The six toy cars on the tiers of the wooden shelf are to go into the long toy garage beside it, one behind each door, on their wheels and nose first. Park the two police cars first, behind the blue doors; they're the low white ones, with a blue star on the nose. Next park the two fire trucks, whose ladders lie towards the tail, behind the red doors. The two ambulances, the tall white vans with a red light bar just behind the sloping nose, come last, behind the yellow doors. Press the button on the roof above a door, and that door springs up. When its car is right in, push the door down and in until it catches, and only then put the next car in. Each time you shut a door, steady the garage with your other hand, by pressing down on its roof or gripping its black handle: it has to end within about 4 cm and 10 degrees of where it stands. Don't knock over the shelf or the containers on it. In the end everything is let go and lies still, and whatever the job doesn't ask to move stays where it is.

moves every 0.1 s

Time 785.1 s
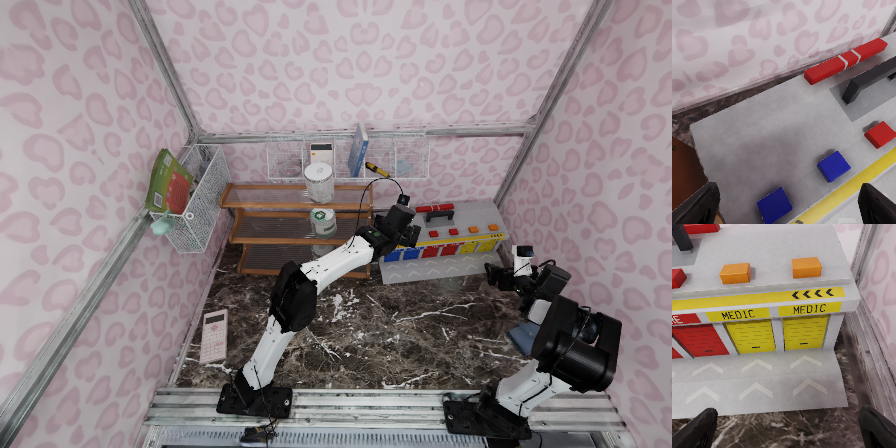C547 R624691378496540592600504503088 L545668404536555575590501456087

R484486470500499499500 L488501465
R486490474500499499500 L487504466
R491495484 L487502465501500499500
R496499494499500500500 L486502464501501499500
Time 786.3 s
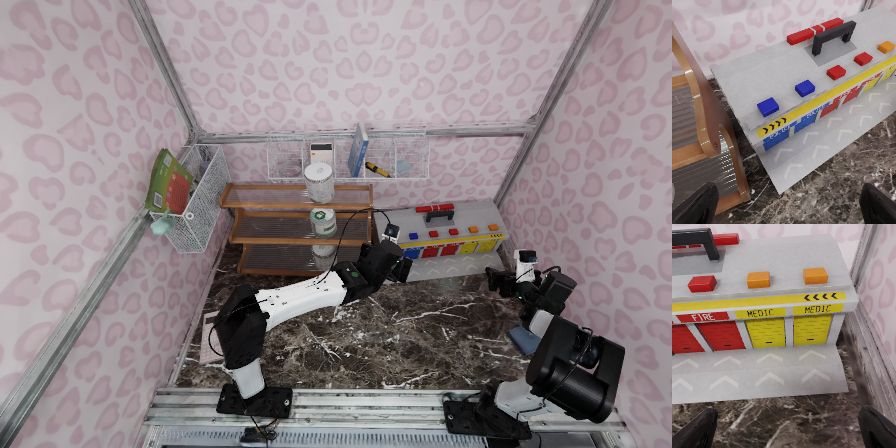C547 R621687372496539592600504503088 L532663373541551576588499452088

L492511483
L493513485
R501498501 L494513487499500503500
R501498501 L495513488499501503500
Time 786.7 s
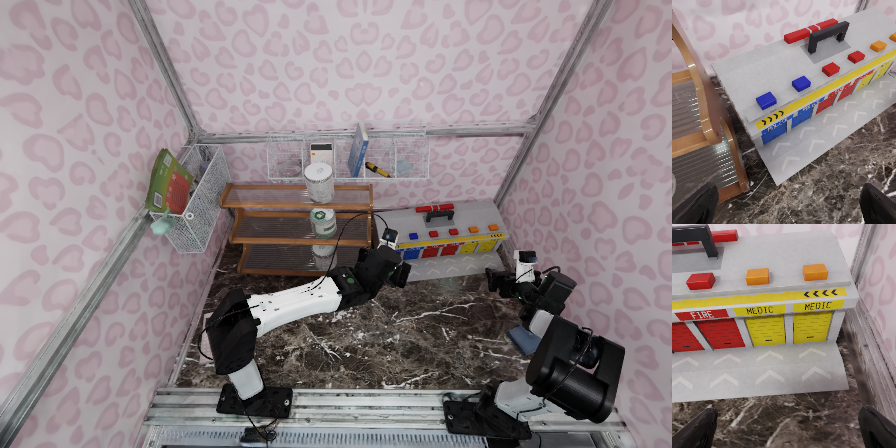C547 R621687372496539592600504502088 L531662369542550576588499452088

R501498501 L495513488499501503500
R501497501 L495513488499501503500
R501497501 L497514492499501504500
R500497501 L498515496498501505500
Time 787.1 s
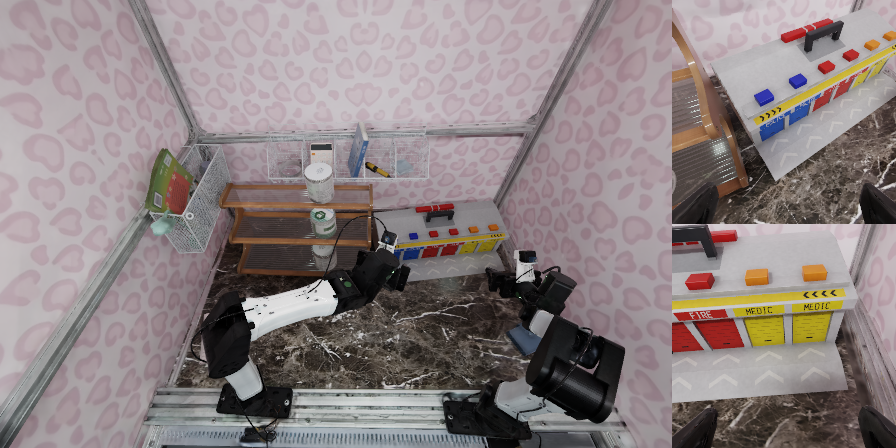C547 R621687372497539592600503502088 L530661366544549575587498450088

L498516498498500505500
L498516498498500505500
L498516498498500505500
L498516498498500505500
L498516498498500505500
L498516498498500505500
L498515498499500505500
L499514498499500504500
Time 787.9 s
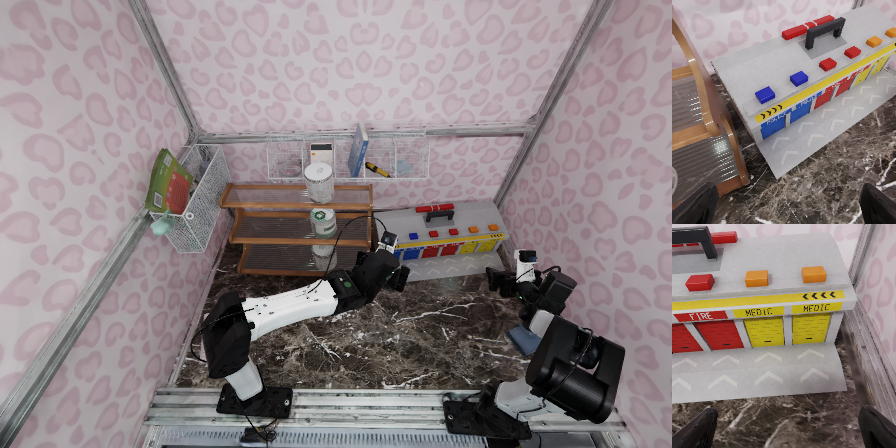C547 R621687372497539592600503502088 L530662366543550575587499451088

L500512498499500503500
L501509499
L501506500
L500503500
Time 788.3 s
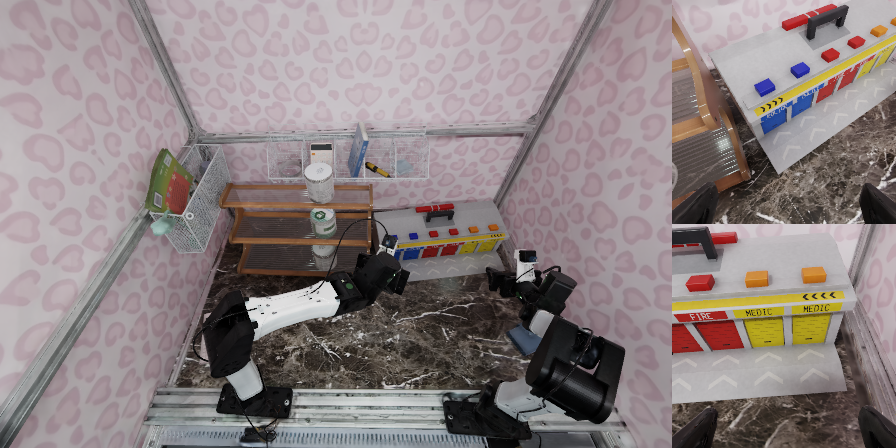C547 R621686372497539592600503502088 L530665366542552574587501451088

hold
hold
hold
hold
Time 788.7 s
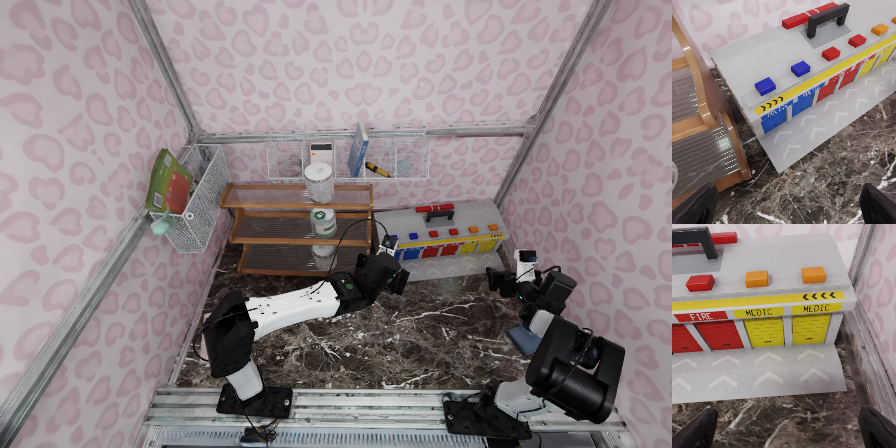C547 R621686372497539592600503502088 L530665366542552574587501451088

hold
hold
hold
hold
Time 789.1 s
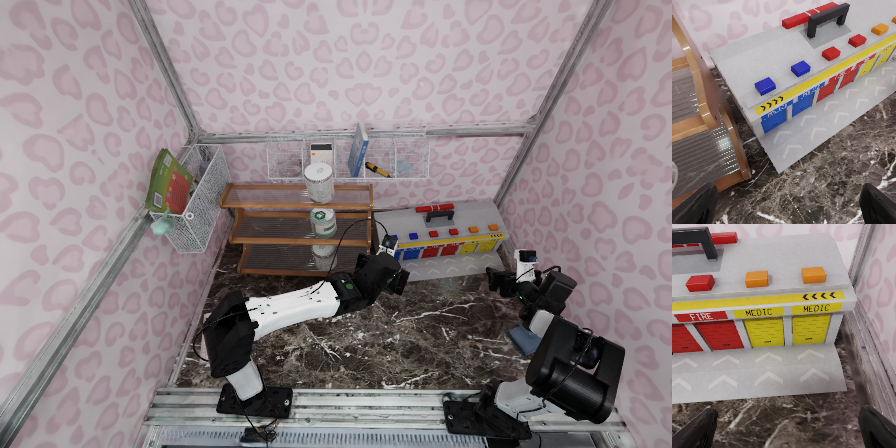C547 R621686372497539592600503502088 L530665366542552574587501451088

hold
hold
hold
hold
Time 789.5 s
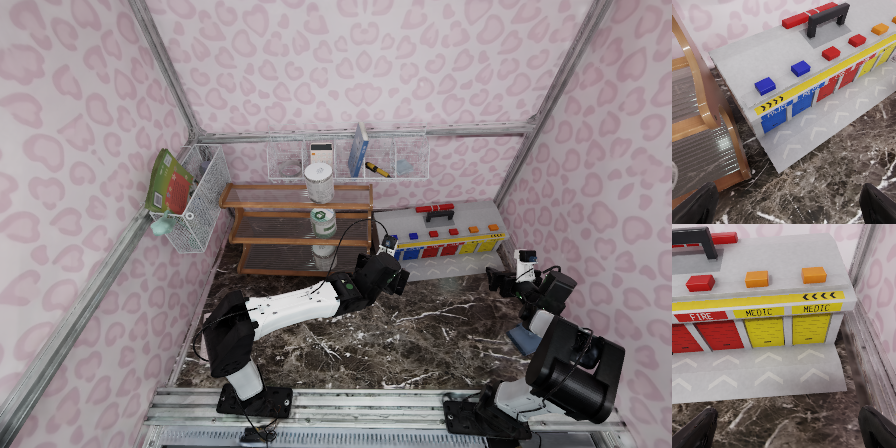C547 R621686372497539592600503502088 L530665366542552574587501451088

done
